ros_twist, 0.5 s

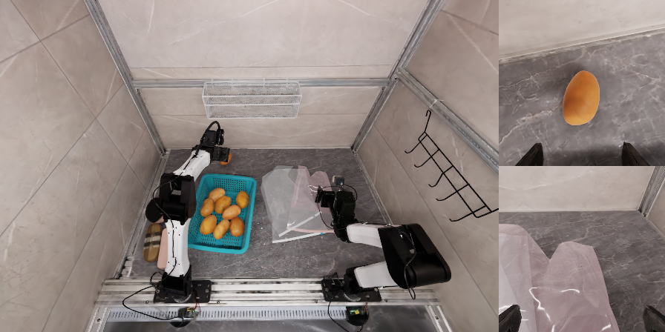R 374 -300 122, 94 -13 -32, -13 -99 5, 92. L 586 202 134, 66 -13 -74, -21 -98 -2, 59. Camera -128 60 879, 65 0 -76, -1 -100 -1

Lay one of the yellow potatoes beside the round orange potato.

right_twist: {linear: {x: 0.000, y: 0.000, z: 0.000}, angular: {x: 0.00, y: 0.00, z: 0.00}}
right_gripper: {position: 0.092}
left_twist: {linear: {x: -0.104, y: 0.001, z: 0.008}, angular: {x: 0.03, y: 0.11, z: -0.06}}
left_gripper: {position: 0.059}
